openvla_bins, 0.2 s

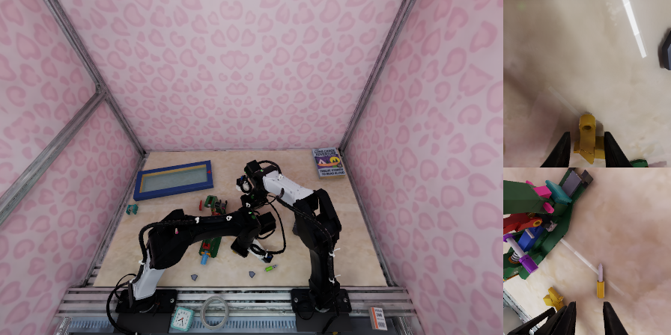R -18 181 888, -37 66 66, 75 -20 63, 26. L -34 329 852, -11 64 76, -53 61 -59, 33. Camera 884, -2 -64 -77

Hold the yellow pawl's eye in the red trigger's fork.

128 128 128 128 128 128 72 128 128 128 128 128 128 90
